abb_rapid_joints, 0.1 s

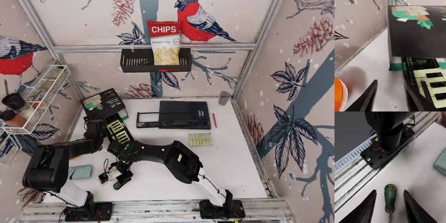R joints 66 132 104 -44 -39 -62, 112 198 60, -47 47 -75, 72 70 -1, 53. L joints -2 93 39 13 -27 -22, 398 367 79, 68 44 -59, 54 -84 -1, 50. Camera -131 -52 874, 65 -1 -76, -2 -100 0
T_ROB_R: MoveAbsJ [66.4,132.2,104.2,-44.3,-38.7,-62.2], vmax, fine, tool0;
T_ROB_R: g_MoveTo 53.0;
T_ROB_L: MoveAbsJ [-2.1,92.5,39.2,12.5,-26.6,-22.3], vmax, fine, tool0;
T_ROB_L: g_MoveTo 50.4;

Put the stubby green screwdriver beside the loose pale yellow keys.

T_ROB_R: MoveAbsJ [66.5,133.4,101.7,-40.4,-38.4,-61.5], vmax, fine, tool0;
T_ROB_R: g_MoveTo 53.3;
T_ROB_L: g_MoveTo 50.5;
